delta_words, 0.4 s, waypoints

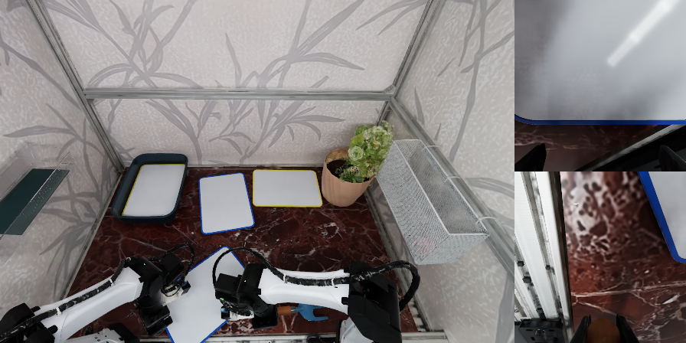R 48 814 211, 20 98 5, -10 -3 99, 21. L -292 855 206, -16 98 -14, 64 0 -77, 84. Camera 888, 2 73 69, 100 -2 0

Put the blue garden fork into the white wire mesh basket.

R right 10 up 8 near 6 tipnear 1 tipright 3 close 16 L right 0 tipaway 0 open 1
